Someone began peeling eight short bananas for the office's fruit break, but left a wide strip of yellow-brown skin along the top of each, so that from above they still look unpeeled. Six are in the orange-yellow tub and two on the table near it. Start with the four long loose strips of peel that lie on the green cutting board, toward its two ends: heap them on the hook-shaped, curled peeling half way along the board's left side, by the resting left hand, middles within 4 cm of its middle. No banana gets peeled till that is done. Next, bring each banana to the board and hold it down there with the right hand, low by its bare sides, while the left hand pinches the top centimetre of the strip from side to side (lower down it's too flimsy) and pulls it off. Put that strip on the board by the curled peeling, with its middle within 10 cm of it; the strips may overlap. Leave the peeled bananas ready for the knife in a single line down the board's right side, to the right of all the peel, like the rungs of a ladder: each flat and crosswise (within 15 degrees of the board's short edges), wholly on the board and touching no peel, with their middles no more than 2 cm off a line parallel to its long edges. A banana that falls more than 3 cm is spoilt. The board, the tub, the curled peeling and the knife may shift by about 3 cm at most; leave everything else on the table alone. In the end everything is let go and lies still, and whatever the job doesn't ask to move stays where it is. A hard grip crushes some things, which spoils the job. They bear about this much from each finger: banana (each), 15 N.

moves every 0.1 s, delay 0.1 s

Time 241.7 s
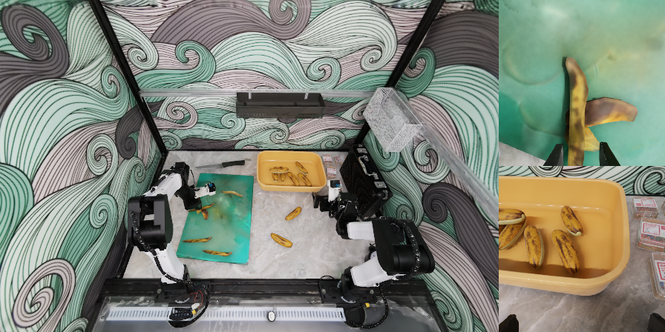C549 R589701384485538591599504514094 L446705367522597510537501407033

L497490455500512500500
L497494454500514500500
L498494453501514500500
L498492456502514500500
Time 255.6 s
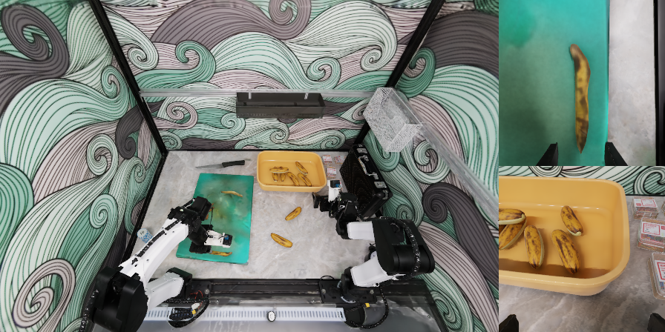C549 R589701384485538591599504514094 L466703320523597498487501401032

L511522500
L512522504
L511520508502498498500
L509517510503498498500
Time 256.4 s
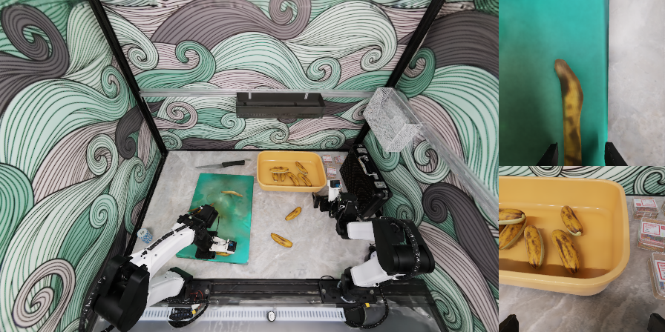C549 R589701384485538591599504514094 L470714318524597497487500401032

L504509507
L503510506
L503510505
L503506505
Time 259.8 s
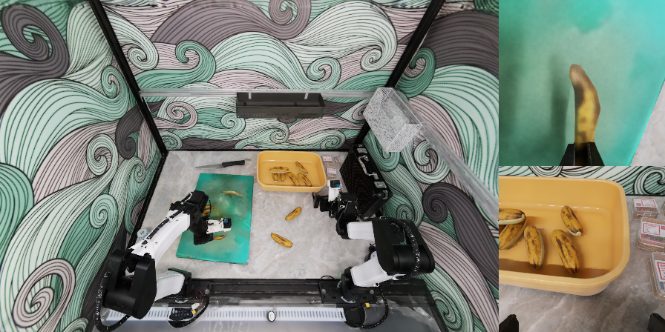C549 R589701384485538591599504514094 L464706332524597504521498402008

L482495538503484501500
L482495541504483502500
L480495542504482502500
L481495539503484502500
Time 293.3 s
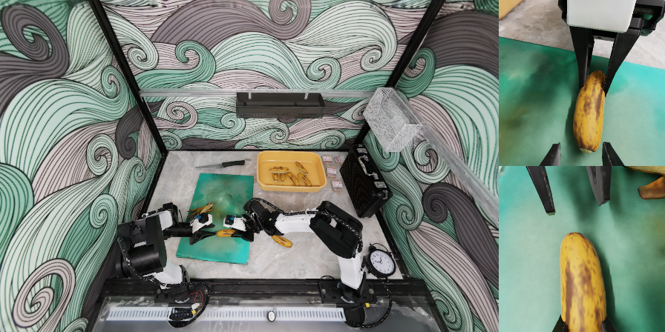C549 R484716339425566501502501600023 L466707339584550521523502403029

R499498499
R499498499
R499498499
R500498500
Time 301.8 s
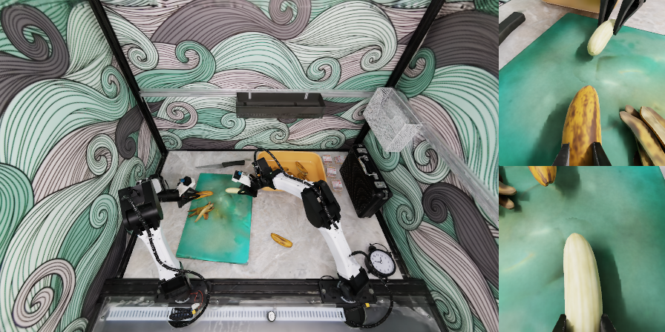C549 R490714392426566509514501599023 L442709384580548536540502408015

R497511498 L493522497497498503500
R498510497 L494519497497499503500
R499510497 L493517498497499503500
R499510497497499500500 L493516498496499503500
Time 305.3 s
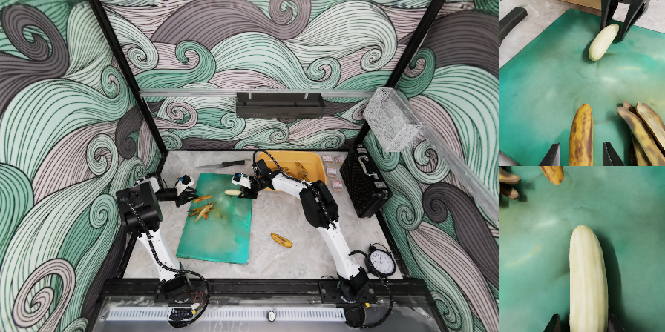C549 R490716390427568504512508599033 L440705383578551536541501409030

R486449510506500504507 L500493502
R488441509507500504507 L500494503
R491447506506500504500 L499494504
R496443506506500503500 L499494504
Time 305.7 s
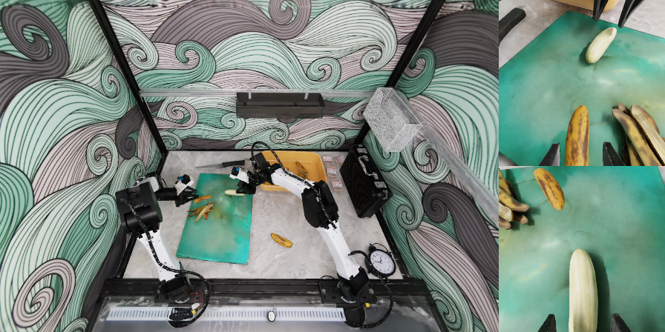C549 R488706392427568504513508599040 L441704383578551535541500409030

R500437507506500504500 L499495504
R502430510507499505500 L500497502
R515439515510498503500 L500498501
R527451517513496502500
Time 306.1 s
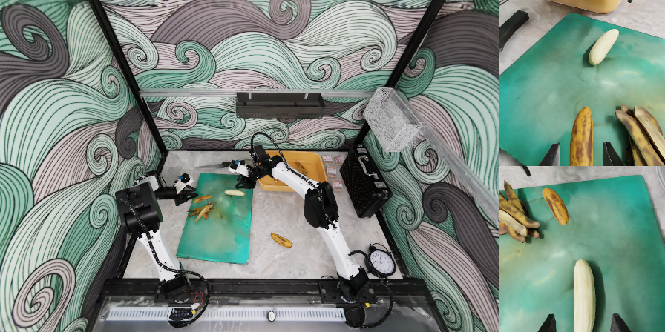C549 R488693393427568504513507599040 L440703384578551536541501409030

R536465519513495500500
R540470521514494500500
R537468521516493501500
R534466521518492502500
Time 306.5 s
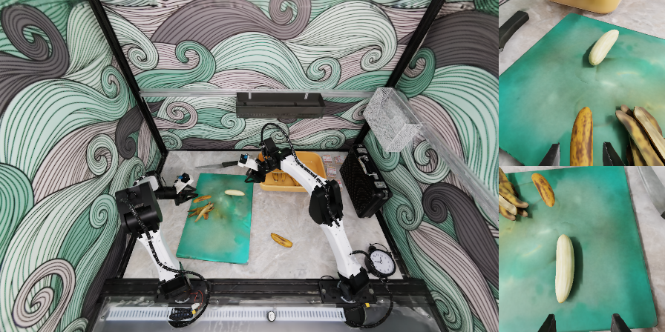C549 R503694399431572506512504599040 L440703384578551536541501409030

R533465521519491502500
R534464522519491502500
R533463522520491503500
R534465523519491502500
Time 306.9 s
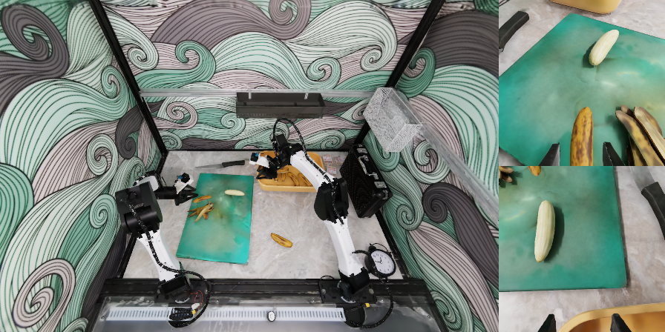C549 R516693405434574509508495600040 L440703384578551536541501409030

R534468522518491502500
R533469522518491502500
R533482523517491501500
R533495522515491499500
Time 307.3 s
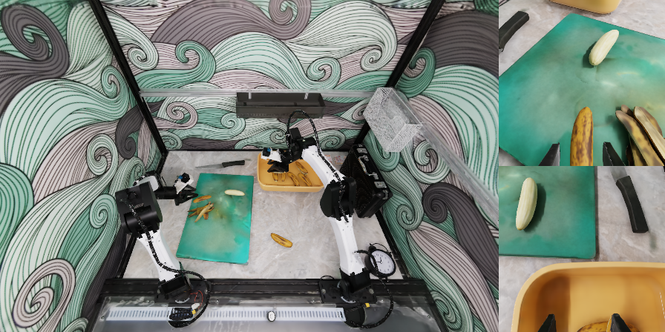C549 R529688411434574514503484599040 L440703384578551536541501409030

R527501522514491499500
R518511520510492500500
R510515517507494501500
R505515515505495502500
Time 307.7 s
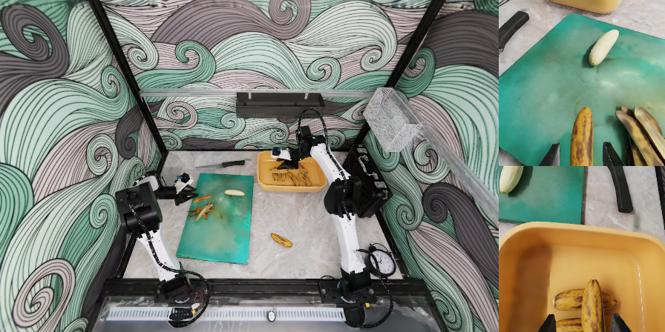C549 R540692416436575516499478598040 L440703384578551536541501409030

R502511514505496502500
R499502512506496503500
R497499511506497503500
R497499511506497504500
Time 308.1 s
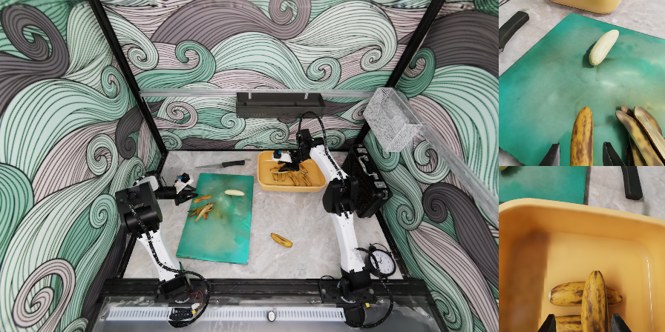C549 R540697417437576514497480598040 L440703384578551536541501409030

R497501512506497504500
R498503512506498504500
R498503513506498503500
R497502513506498503500
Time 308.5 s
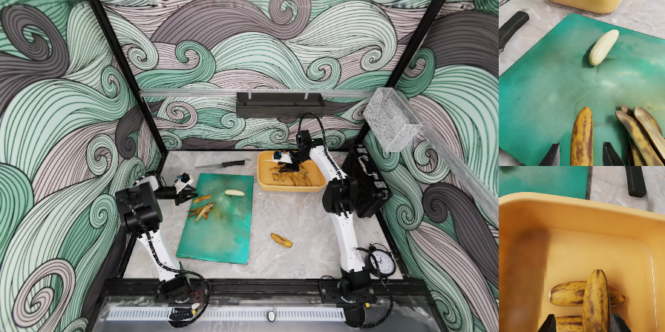C549 R541699417437576513496480598040 L440703384578551536541501409030

R497502512506498503500
R497500512506498503500
R497496512506498504500
R497496511506498504500
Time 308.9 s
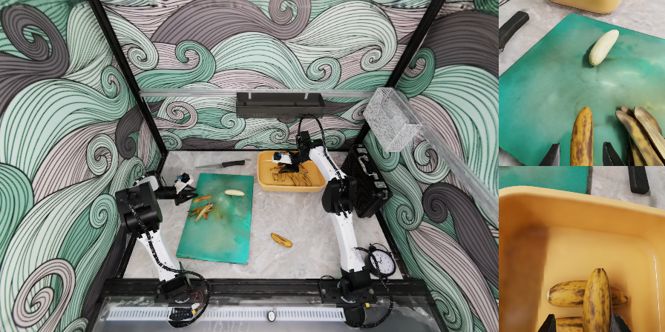C549 R541700418437576513496480598040 L440703384578551536541501409030

R497495511506498504500
R496495509506498503500
R496495509506498503500
R497496507505499502500
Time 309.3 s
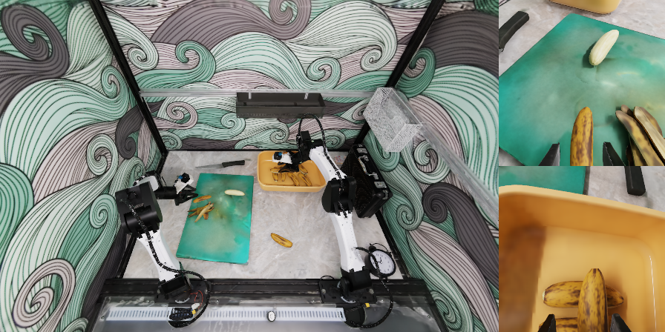C549 R541700419435575514495478597040 L440703384578551536541501409030

R498497505503499502500
R499499502
hold
hold
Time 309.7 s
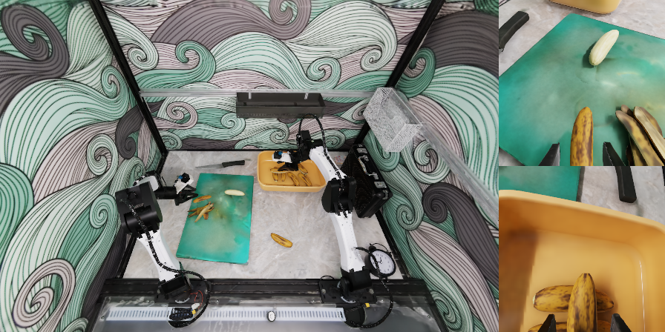C549 R540699421434573516495474597040 L440703384578551536541501409030

hold
hold
hold
hold
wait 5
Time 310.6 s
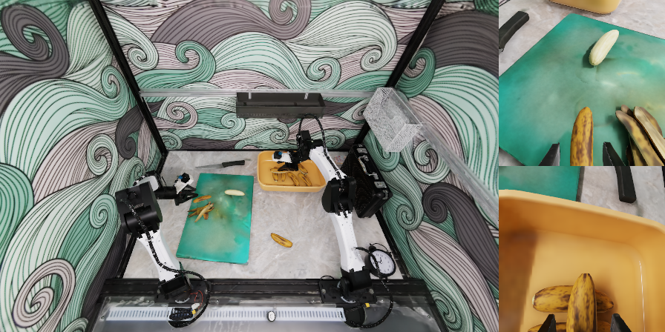C549 R540699421434573516495475597040 L440703384578551536541501409030

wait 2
R501502501
R501505501
R501507502
R501509502
R501509504
R501509504
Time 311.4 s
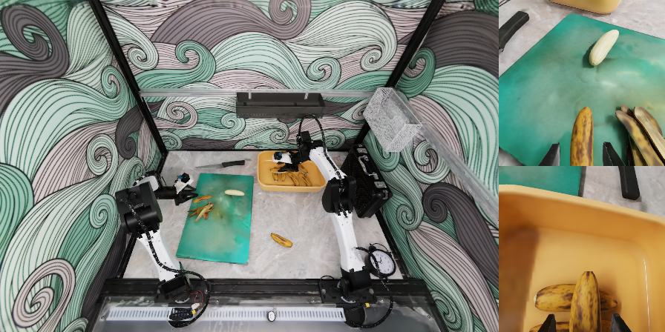C549 R541701420434574515495476597040 L440703384578551536541501409030

R501509505
R501511506
R501512505
R500513505
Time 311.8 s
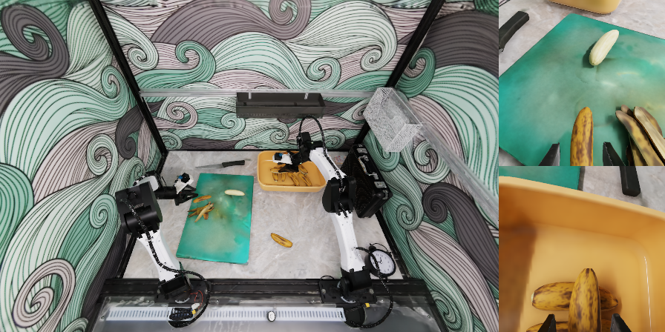C549 R541703421434574515495476597040 L440703384578551536541501409030

R500513505
R500512505
R500513505
R501513505
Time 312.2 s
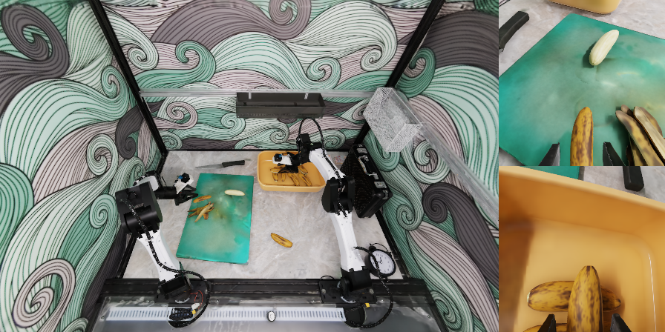C549 R541706422434574515495476597040 L440703384578551536541501409030

R500512505
R500513504
R500513504
R500512504
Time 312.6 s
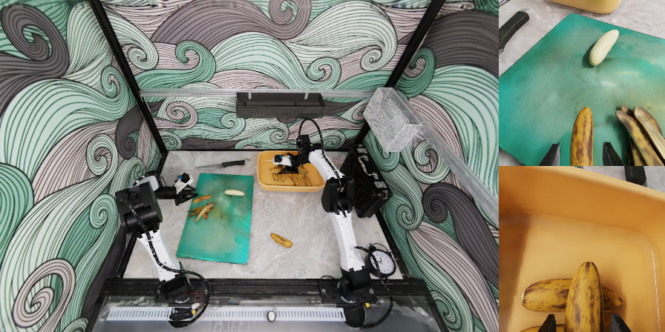C549 R542708423434574515495476597040 L440703384578551536541501409030

R500510504
R500508503
R499505503
R499504502
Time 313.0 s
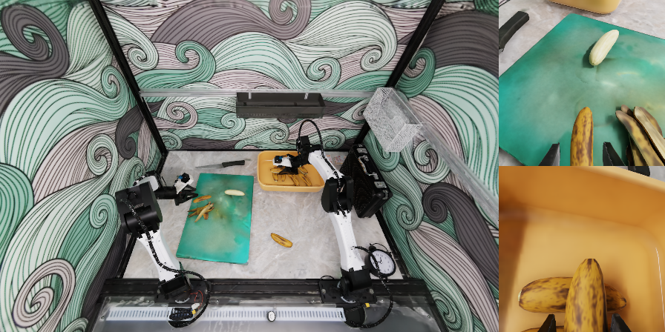C549 R542710423434574515495476597040 L440703384578551536541501409030

R499503502
R499503502
R499503502
R499503501
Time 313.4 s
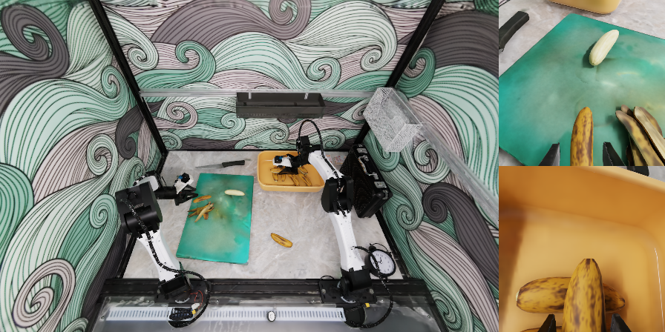C549 R542710423434574516495475597040 L440703384578551536541501409030

hold
R499497501
R499496501
R499496501
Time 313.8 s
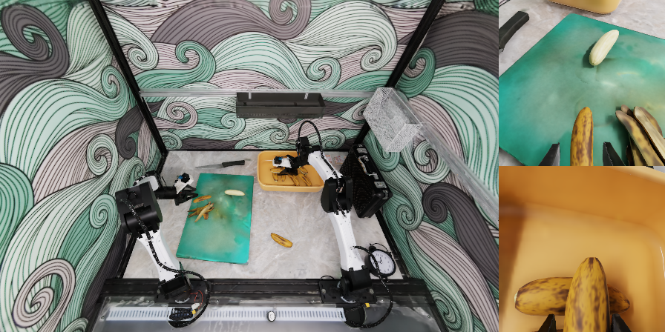C549 R542712423434574515495476597040 L440703384578551536541501409030

R499496501
R500497500
R500497500
R500497500
R500497500
R500497500
R500497500
R500497500
R500497500
R500497500
R500498500
R500498500
R500498500
R500498500500500499495
R500498500500500499495
R500498500500500499495
R501501500500500499495
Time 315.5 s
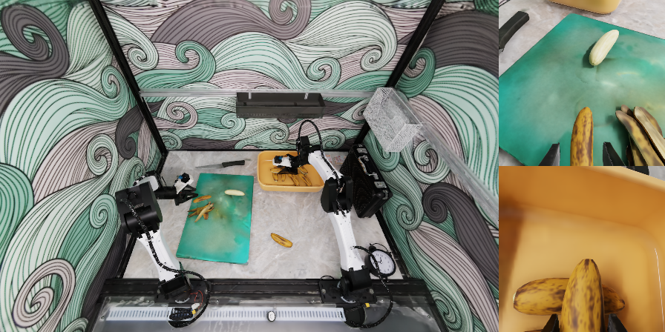C549 R542710424434573516495475597034 L440703384578551536541501409030

R501503499499500499495
R501503500499500499495
R501503500499500499495
R501504500500500500495
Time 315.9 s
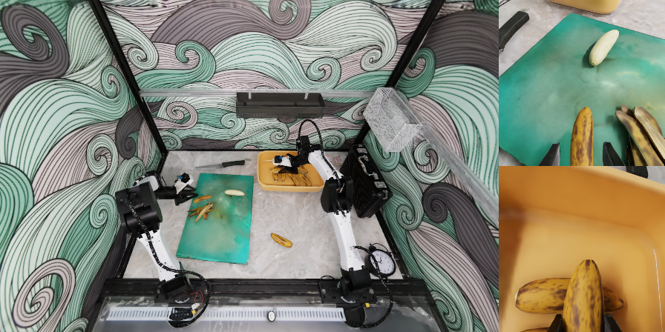C549 R542708424434573516495474596027 L440703384578551536541501409030

R501509499499500499495
R501510499498500499495
R501509499
R502509499
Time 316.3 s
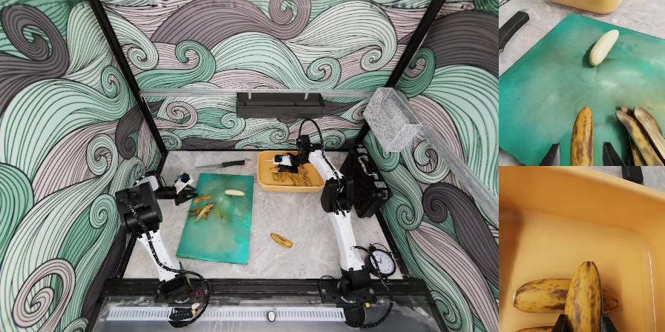C549 R542708424433573516495474596022 L440703384578551536541501409030

R502510498
R502509498
R502509498
R502509498
R502509498
R502508498
R502508498
R501507499
R501507498
R501507499
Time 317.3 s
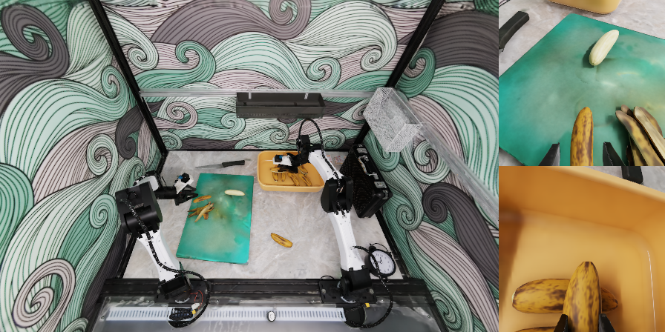C549 R542708424433573516495474596021 L440703384578551536541501409030

R501507498
R501507498
R501507498
R502507498
R502507498
R501507498
R501507498
R501507498
R502507498
R501507498
R501507498
R501507498
R502507498
R501507498
R502507498499501499513
R501507498499501500513
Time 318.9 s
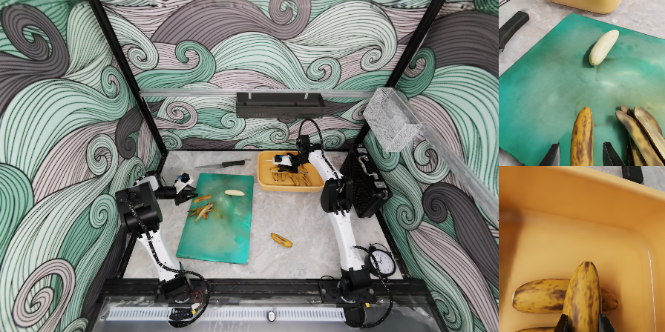C549 R542708425433572517495473596026 L440703384578551536541501409030

R502507497498501499508
R502508494496500498500
R502508494496501498500
R502508494496501498500
